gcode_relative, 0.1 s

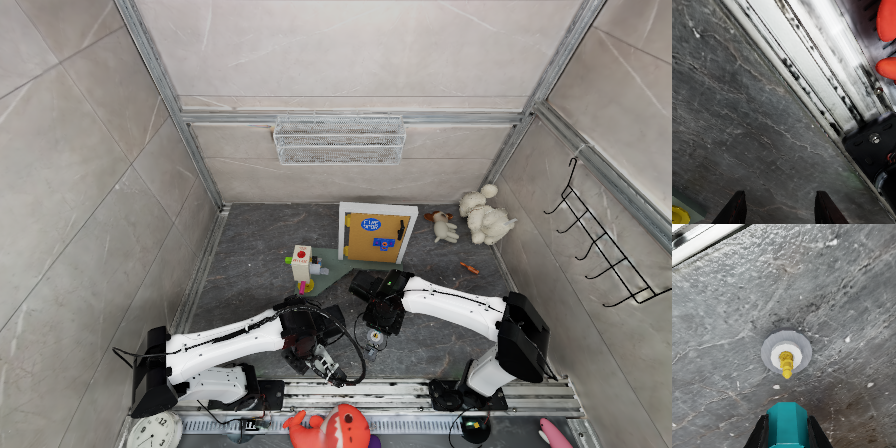R 158 -68 99, 0 1 -100, 42 91 1, 23. L 72 134 132, 0 0 -100, -77 63 0, 40. Camera -120 63 901, 64 0 -77, 0 -100 0

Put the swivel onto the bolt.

T1 G91 G1 X0.9 Y0.7 Z-4.9 A0.2 B-0.1 C0.0 S0.0
T2 G91 G1 X0.0 Y0.0 Z0.0 A0.0 B0.0 C0.0 S40.4
